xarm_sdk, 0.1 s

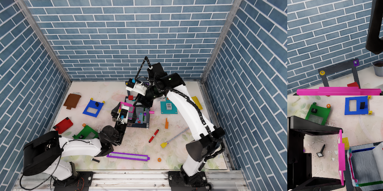R 289 -42 317, 9 69 -71, 98 -20 -8, 37. L 295 11 267, 96 -24 16, -20 -95 -23, 81. Camera -120 -86 875, 63 1 -78, 0 -100 -2
right.set_servo_cartesian([289.1, -42.4, 316.7, -173.6, -44.1, 73.8])
right.set_gripper_position(331)
left.set_servo_cartesian([294.6, 10.5, 266.9, -54.8, -73.6, -138.2])
left.set_gripper_position(722)

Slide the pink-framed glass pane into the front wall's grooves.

right.set_servo_cartesian([289.1, -42.3, 316.7, -173.6, -44.1, 73.8])
right.set_gripper_position(335)
left.set_servo_cartesian([291.2, 2.7, 260.2, -56.5, -73.1, -137.0])
left.set_gripper_position(361)
